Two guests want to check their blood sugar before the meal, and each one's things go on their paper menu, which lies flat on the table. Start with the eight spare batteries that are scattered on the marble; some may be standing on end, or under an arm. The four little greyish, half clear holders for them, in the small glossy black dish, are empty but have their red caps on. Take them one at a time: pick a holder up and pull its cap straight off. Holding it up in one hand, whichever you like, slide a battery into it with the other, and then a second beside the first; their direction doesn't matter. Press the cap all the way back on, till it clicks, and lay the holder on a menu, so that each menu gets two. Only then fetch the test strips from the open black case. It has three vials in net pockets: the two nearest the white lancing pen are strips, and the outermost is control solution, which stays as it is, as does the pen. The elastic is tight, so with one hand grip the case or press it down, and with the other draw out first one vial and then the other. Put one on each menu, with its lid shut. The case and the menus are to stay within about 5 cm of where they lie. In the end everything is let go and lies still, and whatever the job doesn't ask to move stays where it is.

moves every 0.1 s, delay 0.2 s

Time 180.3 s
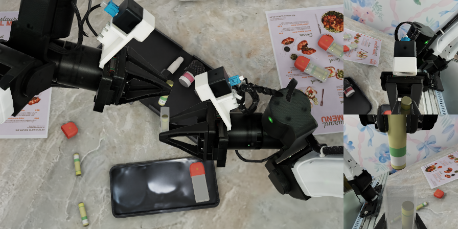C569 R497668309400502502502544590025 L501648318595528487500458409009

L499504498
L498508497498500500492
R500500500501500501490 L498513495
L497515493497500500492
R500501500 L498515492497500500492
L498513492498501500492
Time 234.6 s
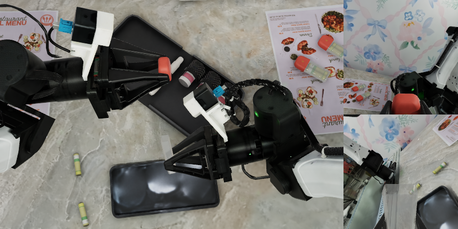C569 R499681299403516483500572569025 L500636320599488505503481402028

R501503497 L498498501
L498498500
hold
hold
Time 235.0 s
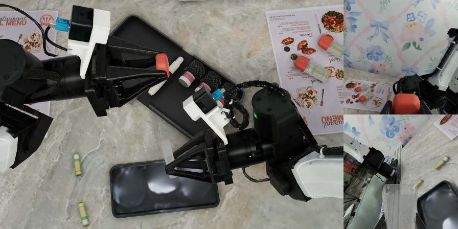C569 R499683298403516482500574567025 L499635320599487507505482402028

hold
hold
hold
hold
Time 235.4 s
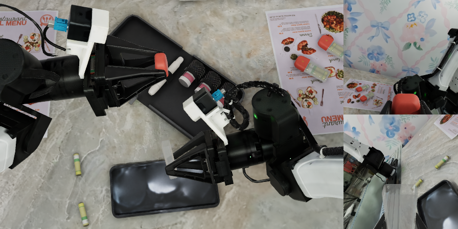C569 R499683298403516482500574567025 L499636321599488508505482402028

hold
R499493506506502502490 L495507497497497502490
R498486511511505504490 L489515494495494506490
R496471523523510509490 L475535488489486515490
R495458534533515514490 L465552485484480523490
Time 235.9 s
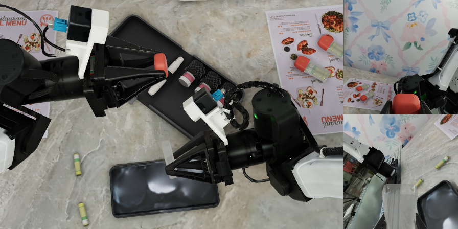C569 R499682298403515482499573568025 L497636319599489510508481402028

R496455534533515514490 L457570482480477534490
R497458531529514513490 L454584482477477542490
R499470523520510509490 L451597480475481551490
R500479517513507506490 L447605476473485558490
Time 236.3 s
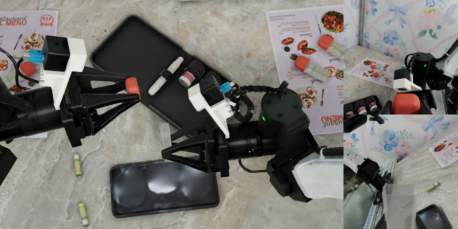C569 R498674305400507495500554584025 L485644313594512531533476409028

R500486514509505504490 L444599472475492562490
R500489512506505503490 L442590468477498563490
R500491512505505502490 L442584465478506563490
R500492512505504502490 L442578463479512562490
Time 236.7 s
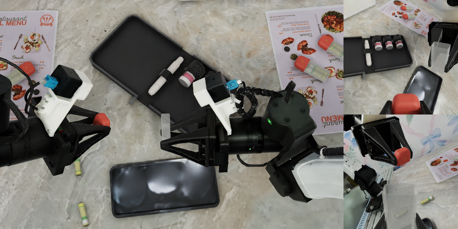C569 R497670306400503498499547588025 L471670308567565535559482421028

R500493510504503502490 L442570464479518560490
R500495506503502501490 L443561467480522557490
R501499503 L450554473482522549490
L456550477484521542490
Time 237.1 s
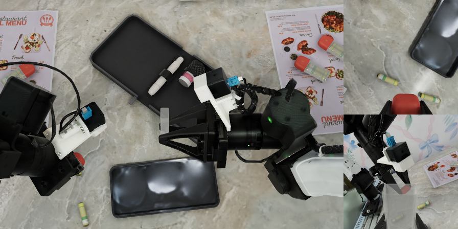C569 R497668308400501500501544590025 L457693298521597509553497415028

L468542484489515529490
L478539487492510519490
L487528491496506510490
L494519495498503505490
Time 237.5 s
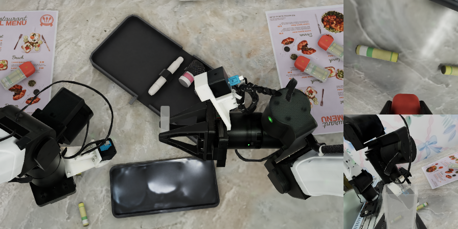C569 R497668309400501501501543590025 L447707294488599495538500408028

L498511495498502503490
L498508494497501503490
L497507491496501503515
L497507490495501503515
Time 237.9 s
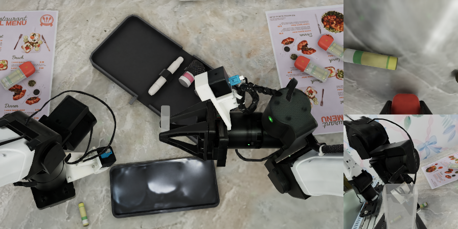C569 R497668309400501501501543590025 L446710295486599497537502407028

L496506490495501503513
L496506489495501503500
L496505490495501503500
L497503492496501502500
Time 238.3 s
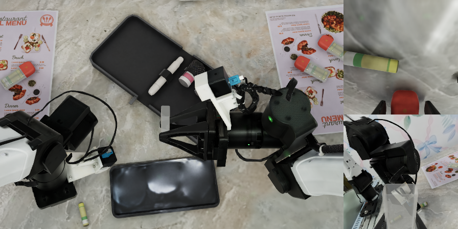C569 R497669309400502501502543590025 L446711294485599496536501407041

L498494495
L498486496
L502471496501491500500
L507458499505483498500
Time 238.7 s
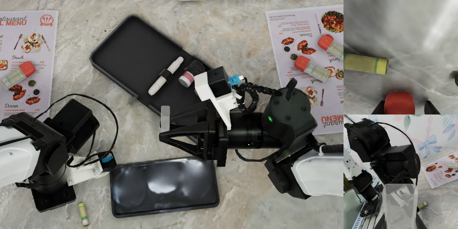C569 R497669309400502501502544590025 L445711292483598492536498407041

L513455497508467497500
L514459492509454497500
L515471486507443496486
L516478485507437495486
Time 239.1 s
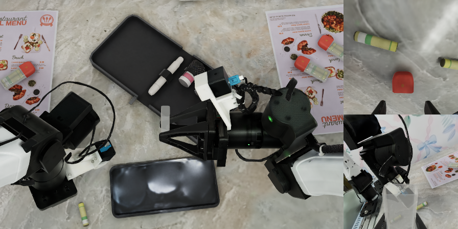C569 R497669309400502501502544590025 L449700292486599497554505416041

L517487487507433494492
L520493490507431493500
L521502492507431493500
L521509493506433492500
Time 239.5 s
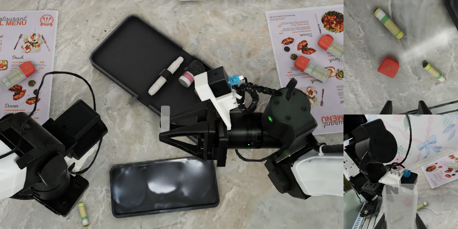C569 R497669309400502501502544590025 L453696287491599497591507459028

L518511495505444493500
L516509499505455493500
L513503504505470494500
L510500505504481495500
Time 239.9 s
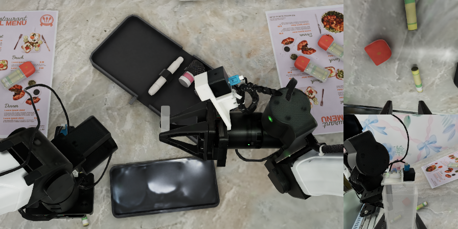C569 R497669309400502501502544590025 L457700283495600496599505512028

L507498505503489495500
L505498504502494496500
L504497503502496497500
L504497503502497497500
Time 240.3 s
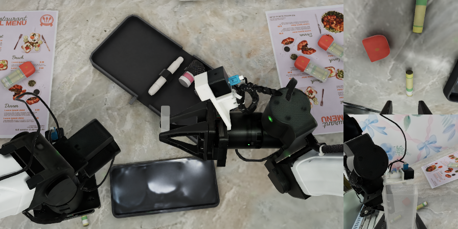C569 R497669309400502501502544590025 L459701284497600497597503525028

L503497503502497498500
L502498503
L501499502
hold
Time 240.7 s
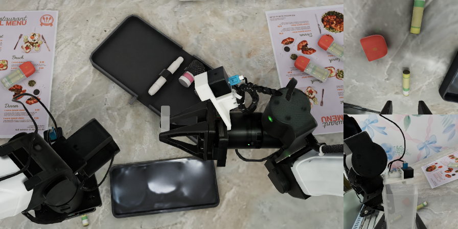C569 R497669309400502501502544590025 L459700284499600499596501528028

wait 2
L500504500
L500508500
L500517499
L499524499
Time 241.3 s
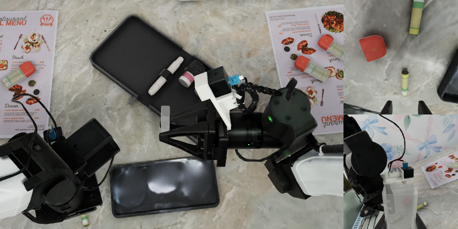C569 R497669309400502501502543590025 L460701285500600499596500528028

L499528499
L501529501
L502523502
L502518503
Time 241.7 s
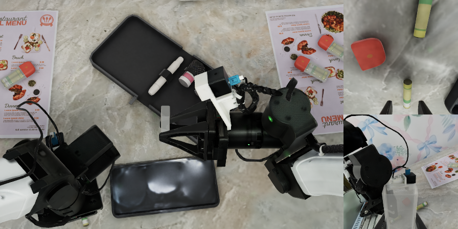C569 R497669309400502501502543590025 L459708284499600498596501528028

L502511503
L500507501
L499505500
L497505498
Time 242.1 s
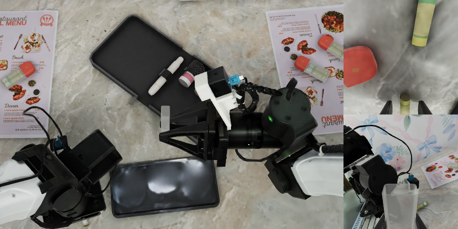C569 R497669309400502501502543590025 L460711285501600500596499529028

L497504498
L496505498
L497504498
L497503499
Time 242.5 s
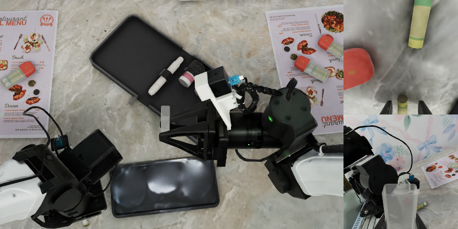C569 R497669309400502501502543590025 L460711285501600500596499529027

hold
hold
hold
L499500500500501500472
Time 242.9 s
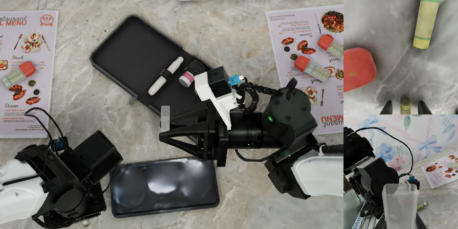C569 R497669309400502501502543590025 L460712284500600499596500529027

L500500500500501500472
L500500500500501500491
L500500500500500500492
L500500500500500500492
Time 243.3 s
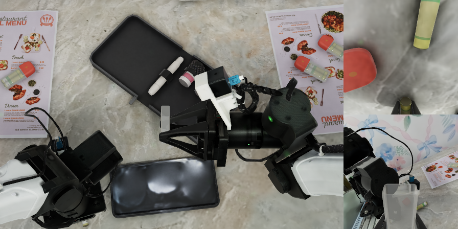C569 R497669309400502501502543590025 L460712284500600499596500528009

hold
L500492500
L500485500
L503466504499504496492
L508448509498508491492
L516435519496518480492
L520433521493528473492
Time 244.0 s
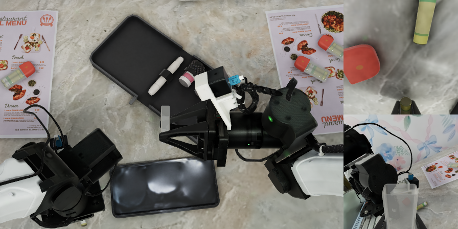C569 R497669309400502501502543590025 L461706286503600499597498526009

L524435521494537467492
L529436519497544462492
L533437518503546458492
L535436518508546455492
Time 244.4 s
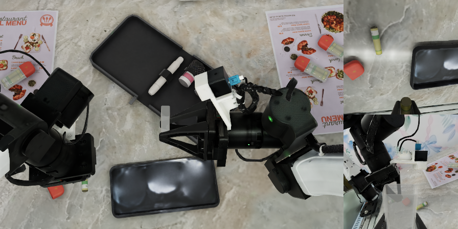C569 R497669309400502501502543590025 L466685299529595496596471502009

L537434519516544453492
L538432520522542451492
L537431521528538451492
L536430523532534451492
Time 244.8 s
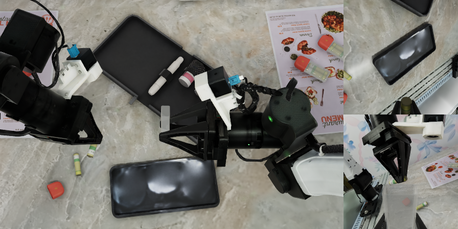C569 R497669309400502501502543590025 L473669309561579488570440462009

L535430524536530452492
L534429526539527452492
L534438522536522457492
L534446518532517463492
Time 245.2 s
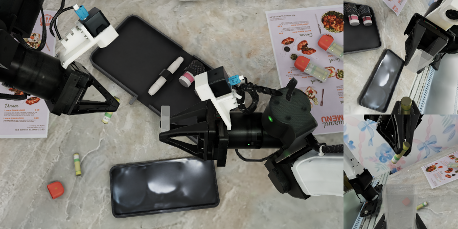C569 R497669309400502501502543590025 L482654317583554487529437428009

L536462509522512473492
L538474502514508481492
L537487495507506487492
L532492494504504490492
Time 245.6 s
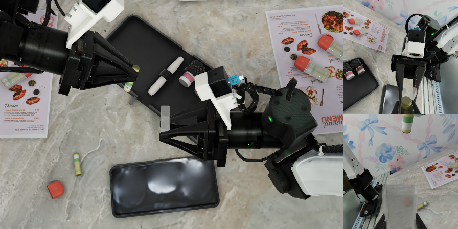C569 R497669309400502501502543590025 L491646322592536487506453412009

L522493494504502491492
L516495494505501493492
L510493495505501494492
L507488495506501494492
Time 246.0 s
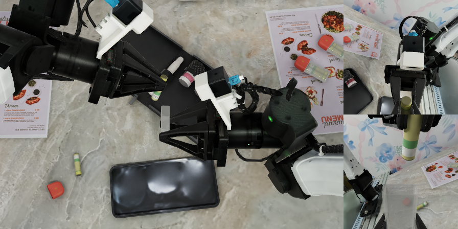C569 R497669309400502501502543590025 L499651320593533485503452413009

L505483497507501493491
L504482497506501494491
L503481497505502494491
L503481497505502494491
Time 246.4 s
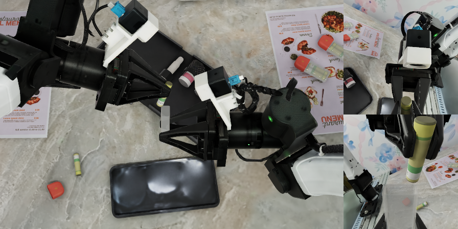C569 R497669309400502501502543590025 L500653319593533486503453412009

L503481496505502495491
L503481496505502495491
L502484496504502495491
L501488497502502496491
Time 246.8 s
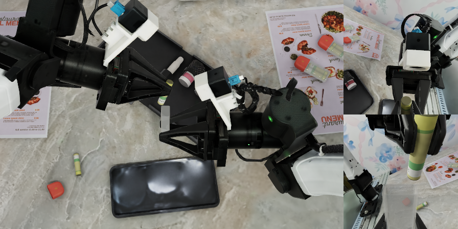C569 R497669309400502501502543590025 L501651319594532487503455411009

L501493498501502497491
L501497498
hold
hold
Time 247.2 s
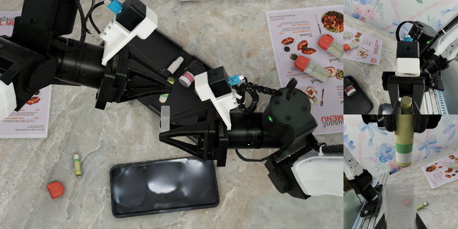C569 R497669309400502501502543590025 L501649319595529486500457410009

hold
hold
hold
L499504499
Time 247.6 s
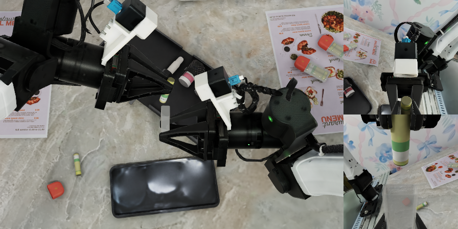C569 R497669309400502501502543590025 L501648319595529486499457410009

L498508498
L498513495499499501491
L497517493
R500501499 L498517493498499502491
R500501499501501501490 L498516495498499502491
R500502499 L499515496498499502491
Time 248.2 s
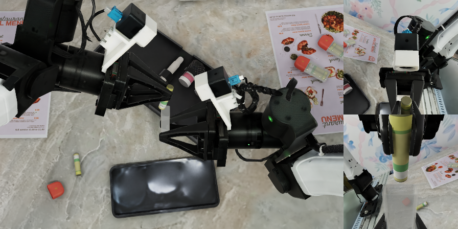C569 R497669309400502501502543590025 L501652316595529485500455411009

R500502499 L499518495497499503491
R501501500 L502518495496498504491
R502500501 L505517496496498504491
R503500501 L508516496495498504491
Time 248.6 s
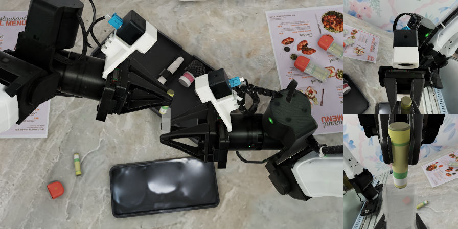C569 R497669308400502501502544590025 L501653316595528485498456410009

R504499501 L510516498495498505491
R504500502 L507515500496496501491
R503501501 L506515500496495498491
L503514499496494493491
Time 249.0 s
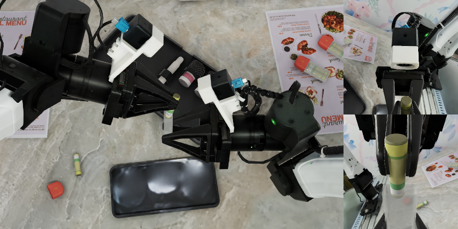C569 R499669308400501502502543590025 L503654315595527485499455411009

R500499500 L501511499496493489491
R500497501 L500508500496492486491
R500496502 L500506501496492485491
R498496502503501502490 L498508501496493487491
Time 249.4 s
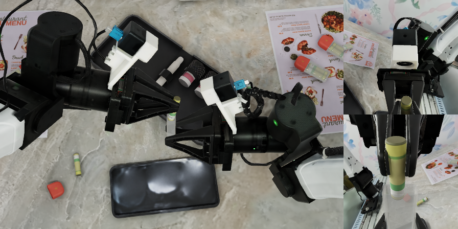C569 R499671308400503501502545589025 L503656314598517490499455411009

R496497502503501501490 L496510501497494490491
R495500502 L494513501498495493491
R494502503 L491516500499495496491
R493503503 L491516502498496498491
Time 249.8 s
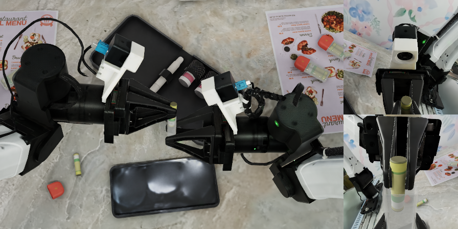C569 R499670308400501501501543590025 L502657313600504495497455411009

R493504504500501500490 L492516503498496499491
R494503505 L494512506498496500491
R495503505 L495508507499496500491
R496502504 L496507507499497500491
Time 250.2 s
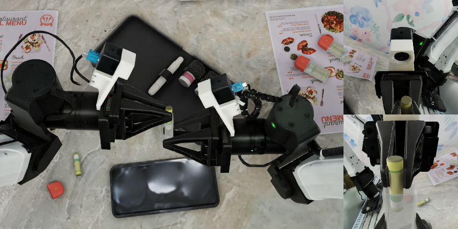C569 R498671307400502500501544590025 L501658312600500496497457410009

R496503504 L497508506498497501491
R496504503 L497509506498497501491
R497504503 L497510506497497501491
R497504503 L497510506497497501491
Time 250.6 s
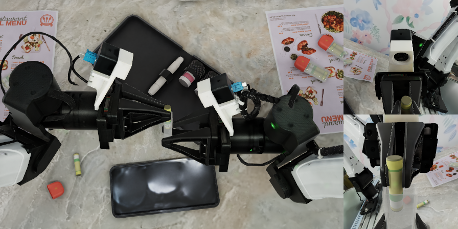C569 R498670307400501501501542591025 L501657312600499496496459409009

R497504502 L497511506497497502491
R498504500 L497510505497497502491
L498508504498498502491
L499506503498498501491
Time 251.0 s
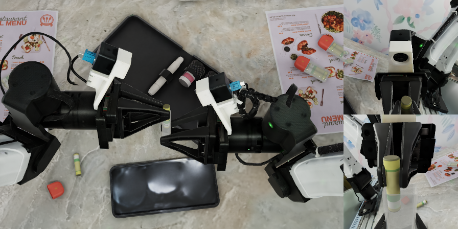C569 R497671308400501502502543590025 L500658312600500497497458409009

L500505503
L500505502
L500503501
R500498499 L500503500
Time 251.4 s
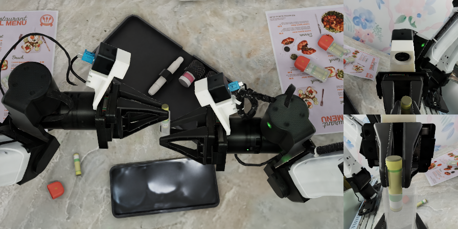C569 R497672308400502502503544590025 L500659313600500498498457410009

R500497499
R500497499
R500497499
R500497500
R500497499
R500497499
R500497500
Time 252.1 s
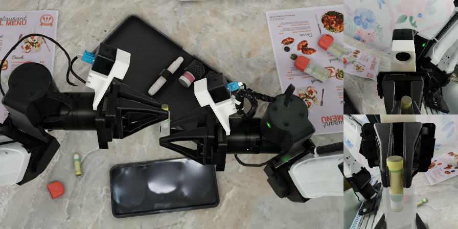C569 R497672308400502502503544590025 L500660313600500499499457410009

R500497500
R500497500
R500497500
R500497500
R500498500
R500503499498500499490 L500496500501500500519
R501508498496500498490 L500492500503500499519
R501512497494499497490 L500487501506500497515
R502518497491500495490 L500479499509501495500
R502516497492500496490 L492479500509501496500
R502515498492500496490 L484478501509501496500
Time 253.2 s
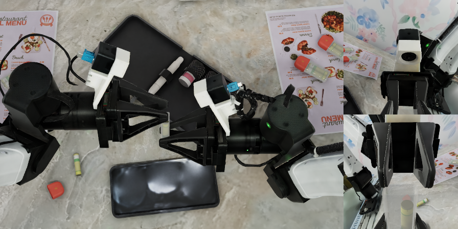C569 R497672308400502501502544590025 L499660314600501500501456410026

R502505501495500497490 L471483501501497499500
R502496504498501499490 L463488499494493502500
R502492506499501500490 L463499496482486509500
R502493506499501500490 L467512495472481514500
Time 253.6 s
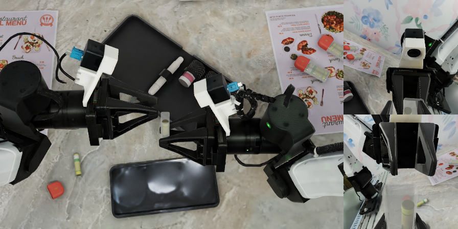C569 R497670308400501501501543590025 L492661315600503506507452413026

R502501505496501498490 L470526495465477520500
R502507503494501497490 L469538498460474525500
R503509502493501497490 L467546499459472531500
R503512502493501496490 L465545500460471535500
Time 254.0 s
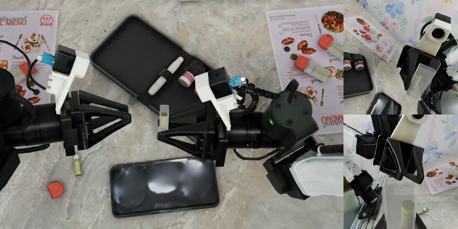C569 R496666309400498501500538593025 L482667313595523522532430436026

R502512502493501496490 L463540499464472539500
R502512501493501496490 L461539497467474542500
R502512501493500496490 L460540494469477546500
R502510501494500497490 L458542494471479549500
